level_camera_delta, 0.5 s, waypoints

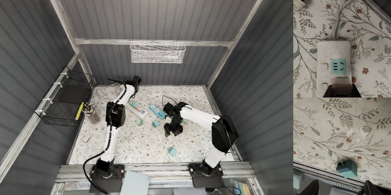R 174 790 311, -13 94 -31, 96 20 21, 62. L -152 778 656, -39 82 41, 68 -4 73, 25. Camera 887, 1 78 63, 100 -1 0

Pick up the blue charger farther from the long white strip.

R505513458525459496501 L493509490496496505475
